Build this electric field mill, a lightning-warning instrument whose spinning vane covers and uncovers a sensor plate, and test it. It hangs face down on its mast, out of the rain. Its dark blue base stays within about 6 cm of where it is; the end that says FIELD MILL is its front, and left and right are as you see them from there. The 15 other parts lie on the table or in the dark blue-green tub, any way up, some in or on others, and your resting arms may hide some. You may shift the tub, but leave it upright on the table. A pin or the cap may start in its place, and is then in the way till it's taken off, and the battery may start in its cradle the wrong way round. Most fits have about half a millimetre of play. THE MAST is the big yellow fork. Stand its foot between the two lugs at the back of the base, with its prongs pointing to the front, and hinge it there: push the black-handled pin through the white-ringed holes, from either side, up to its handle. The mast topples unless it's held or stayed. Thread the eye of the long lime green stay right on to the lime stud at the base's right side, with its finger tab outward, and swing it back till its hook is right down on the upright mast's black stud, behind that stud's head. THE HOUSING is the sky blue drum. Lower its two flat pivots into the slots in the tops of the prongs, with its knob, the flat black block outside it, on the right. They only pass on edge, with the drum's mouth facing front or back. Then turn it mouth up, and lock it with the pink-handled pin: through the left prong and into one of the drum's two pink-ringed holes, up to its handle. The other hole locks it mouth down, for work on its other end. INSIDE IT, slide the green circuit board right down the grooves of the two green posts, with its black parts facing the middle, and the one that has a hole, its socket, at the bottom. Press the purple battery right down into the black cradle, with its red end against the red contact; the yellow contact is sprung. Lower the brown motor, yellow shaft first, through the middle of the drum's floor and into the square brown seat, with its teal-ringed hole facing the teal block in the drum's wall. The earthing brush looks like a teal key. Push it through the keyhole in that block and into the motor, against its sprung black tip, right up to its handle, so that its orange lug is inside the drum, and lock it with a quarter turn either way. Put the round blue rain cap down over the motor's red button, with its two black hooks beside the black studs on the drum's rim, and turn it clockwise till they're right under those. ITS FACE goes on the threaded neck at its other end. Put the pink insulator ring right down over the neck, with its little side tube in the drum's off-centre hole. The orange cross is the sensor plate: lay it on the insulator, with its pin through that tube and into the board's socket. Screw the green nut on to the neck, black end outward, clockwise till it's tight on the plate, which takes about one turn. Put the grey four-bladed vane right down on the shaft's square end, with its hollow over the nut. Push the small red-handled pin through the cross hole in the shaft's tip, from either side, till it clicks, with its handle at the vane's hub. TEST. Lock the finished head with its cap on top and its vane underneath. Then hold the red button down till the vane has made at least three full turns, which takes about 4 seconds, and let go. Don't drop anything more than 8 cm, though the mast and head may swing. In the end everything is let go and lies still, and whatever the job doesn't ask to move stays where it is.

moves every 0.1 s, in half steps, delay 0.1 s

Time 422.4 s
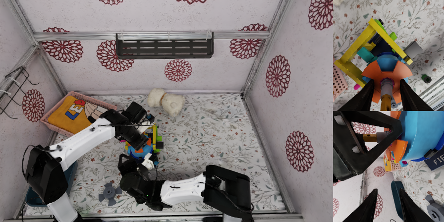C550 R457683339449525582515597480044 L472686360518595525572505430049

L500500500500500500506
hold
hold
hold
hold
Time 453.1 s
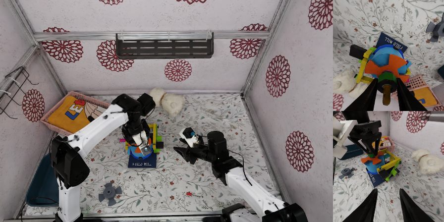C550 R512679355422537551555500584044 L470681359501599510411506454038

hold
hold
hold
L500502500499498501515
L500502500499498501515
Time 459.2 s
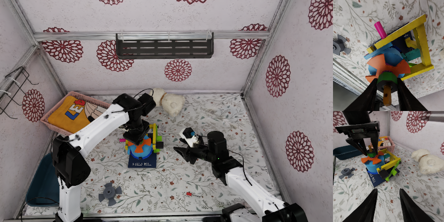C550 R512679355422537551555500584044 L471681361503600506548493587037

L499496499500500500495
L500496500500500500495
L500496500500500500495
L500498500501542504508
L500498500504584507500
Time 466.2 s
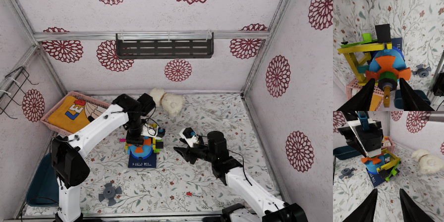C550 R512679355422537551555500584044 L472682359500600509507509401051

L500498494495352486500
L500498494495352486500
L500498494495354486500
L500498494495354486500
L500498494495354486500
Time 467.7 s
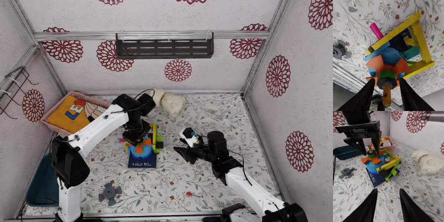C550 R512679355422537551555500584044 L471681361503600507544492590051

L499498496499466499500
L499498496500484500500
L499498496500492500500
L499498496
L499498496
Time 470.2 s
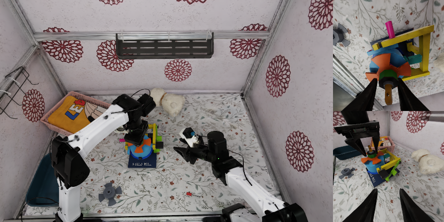C550 R512679355422537551555500584044 L471681361503600507530492595039

L500500500500500500495
L499500499500500500495
L500500497499500501495
L500500497497500500495
L500500497497500500495
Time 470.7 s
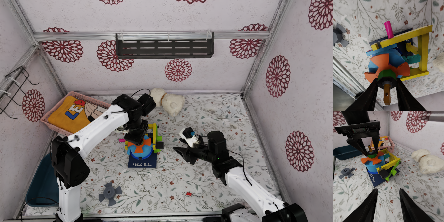C550 R512679355422537551555500584044 L471681361503600508530492595036

L500500497500540503508
L500500497501582507500
L500500497503614511500
L500500497503632511500
L500500497503640514500
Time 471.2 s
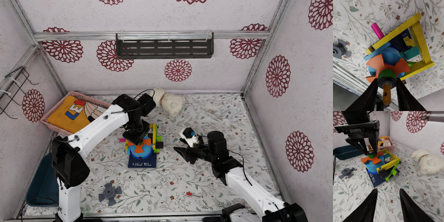C550 R512679355422537551555500584044 L472681361502600507567493574036

L501500499504644513500
L500502500504648513500
L500502500504650513500
L501500501504650513500
L503500500504650513500
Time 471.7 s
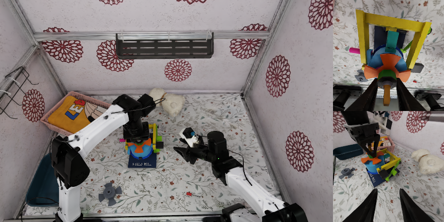C550 R512679355422537551555500584044 L472682360501600507600500496036

L503500500504650513500
L504500502504650513500
L506498500504650510500
L506498500504650510500
L506498500504652510500
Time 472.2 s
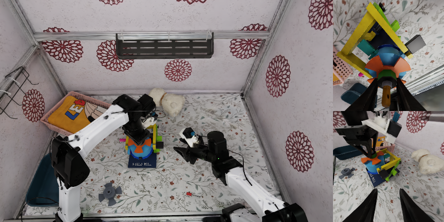C550 R512679355422537551555500584044 L471682359499600508561507421036

L508498500504652510500
L500500500500500500500
L500500500500500500500
L501500499499488499508
hold
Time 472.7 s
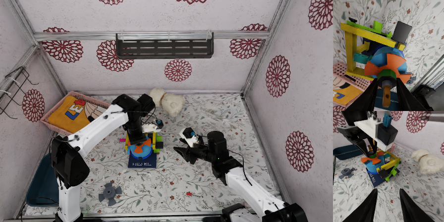C550 R512679355422537551555500584044 L471682359498600508532508406036

hold
L500500500500506500506
L500500500500514500500
L500500500500520500500
L500500500501526501500
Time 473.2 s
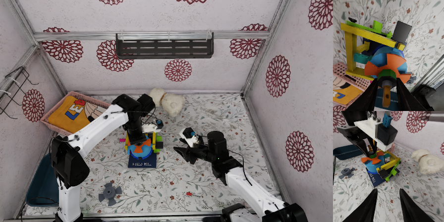C550 R512679355422537551555500584044 L470682359498600508531509405036

L501500499500530503500
L503500500500532503500
L503500500499528501500
L504500499500524500500
L503500497500520500500
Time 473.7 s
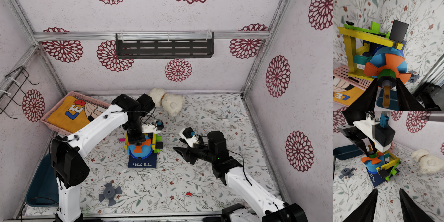C550 R512679355422537551555500584044 L470682359498600509523509403036

L503500497500518500500
L504500499500518500500
L504500499500516500500
L504500499500514500500
L503500497500512500500
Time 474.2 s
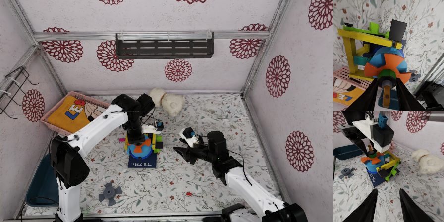C550 R512679355422537551555500584044 L470682359498600509519509402036

L503500497500508500500
hold
hold
hold
hold
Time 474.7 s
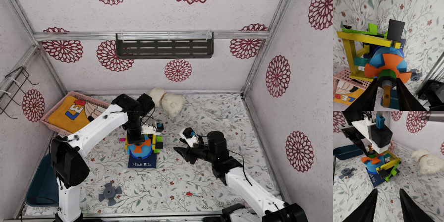C550 R512679355422537551555500584044 L470682359498600509516509402037

hold
hold
L501500499500500500516
L501500499500500500516
L501500501499494499510
L498500510502488496500
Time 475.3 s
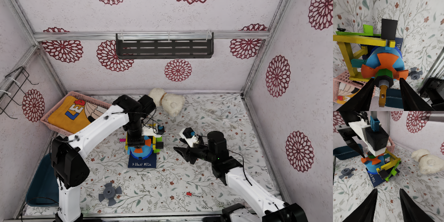C550 R512679355422537551555500584044 L471682357497600508510508401051

L500498511502488496500
L501500510502488496500
L501498510503490497500
L501498510503492497500
L503498509
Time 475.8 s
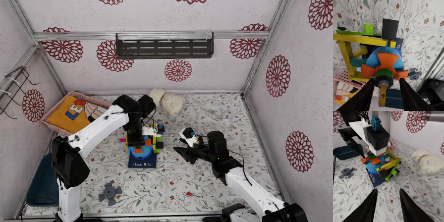C550 R512679355422537551555500584044 L470682358498600507514508401051

L503500509
L503500506
L501500504
hold
hold
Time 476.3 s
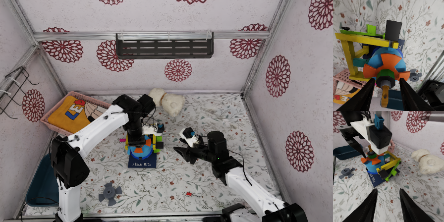C550 R512679355422537551555500584044 L471682359498600509515509402051

hold
L501480499503500497500
L501458499506500494500
L503426494512494489500
L500404486514488486500
L487428463512474486536
L473460443507462487536
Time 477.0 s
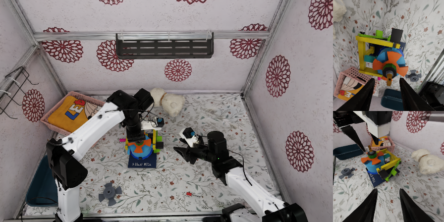C550 R512679355422537551555500584044 L471670359505598517521516404068

L462502428500454489519
L466522430500450489500
L470534440502448487500
L471540444505446485500
L470544448506448486500
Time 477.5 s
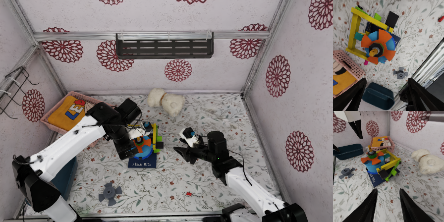C550 R512679355422537551555500584044 L462672343506598517549512414087

L470546448506452486500
L481536468506462489500
L479542470504464490500
L477548470504464490500
L472550465504468493500
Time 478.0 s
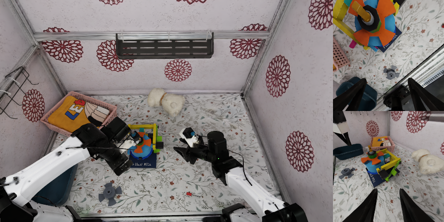C550 R512679355422537551555500584044 L455681332509598520570508429087

L471552464504468493500
L472554465506468492500
L471558467504468493500
L468562467503468494500
L469564471504468493500
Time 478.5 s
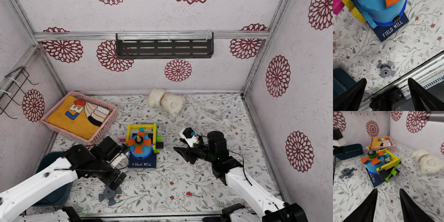C550 R512679355422537551555500584044 L448691323510597522582504443087

L469566471503470494500
L472564474504474493500
L479556481506478494500
L482552484506484494500
L486542491506486497500
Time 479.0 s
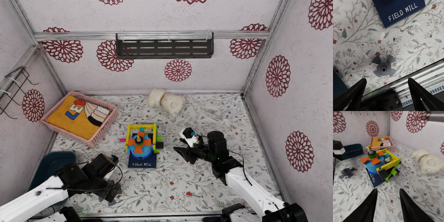C550 R512679355422537551555500584044 L442703315512596523590500457087

L489538497503490500500
L492532500503494503500
L490530501500496506500
L490528501500496506500
L490526501501496507500
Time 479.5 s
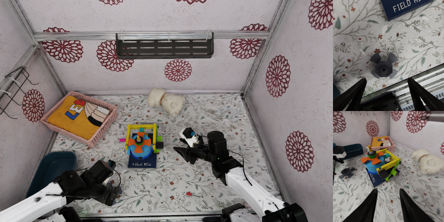C550 R512679355422537551555500584044 L440707314512596524592498460087

L489528500501498507500
L487528498500498508500
L489526500500498508500
L490518501501498507500
L491514503501498507500
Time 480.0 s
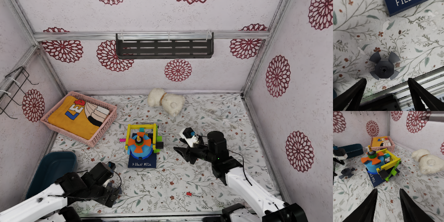C550 R512679355422537551555500584044 L440710314512597523592498462087

L491512503501498507500
L490512501501500507500
L490512501501500507500
L492510500
L496506501
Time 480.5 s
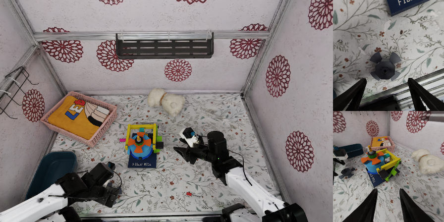C550 R512679355422537551555500584044 L439711314510596524593500462087

hold
hold
hold
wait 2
L498518504
L498532510
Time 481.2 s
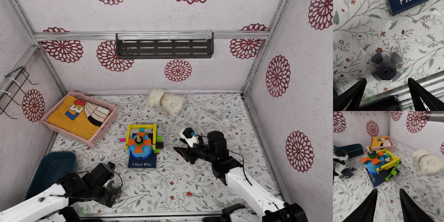C550 R512679355422537551555500584044 L439712314509596525593501462087

L498534510499502501500
L505528514
L511520517503504494500
L510520516503502494500
L510512513503502494500
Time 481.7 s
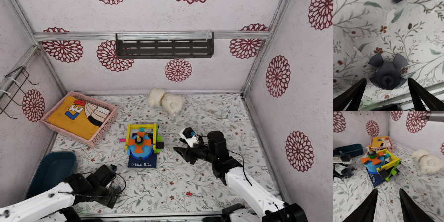C550 R512679355422537551555500584044 L437719315506597523592503462087

L510510510
L508510509
L507512507
L504514504
L504514504497502497500
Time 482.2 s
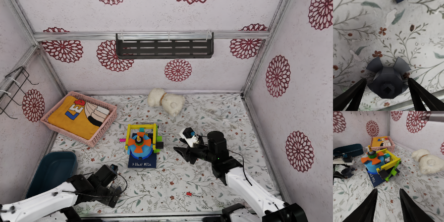C550 R512679355422537551555500584044 L438722316507597524592503462087

L504510502
L504506502
L506502500500502497473
L504502499499502499473
L501502499499502499485
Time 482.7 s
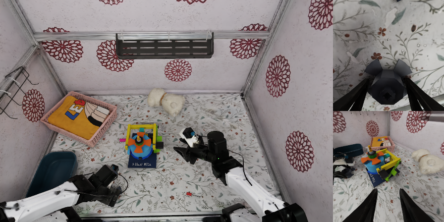C550 R512679355422537551555500584044 L438723317507597524592502461061

L499500499
hold
hold
L500500497497500500478
L500500497497500500478
